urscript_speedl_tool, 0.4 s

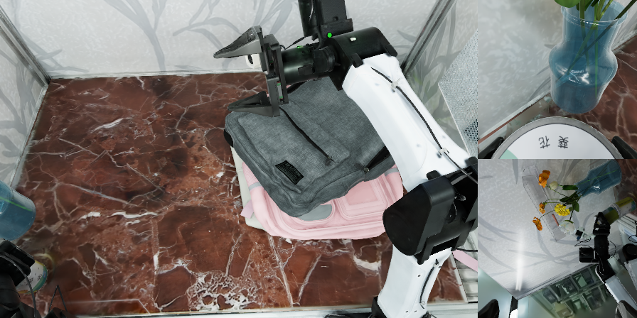R -24 418 378, -97 14 -19, 21 89 -41, 92. L -493 629 132, -69 44 58, 64 -1 77, 80. Camera 789, -2 87 48, 100 2 0

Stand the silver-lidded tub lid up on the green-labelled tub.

speedl(in_tool([0.000, 0.000, 0.000, 0.00, 0.00, 0.00]), a=5) # right
rq_move(1) # right
speedl(in_tool([0.004, -0.002, -0.001, 0.00, 0.01, 0.00]), a=5) # left
rq_move(1) # left
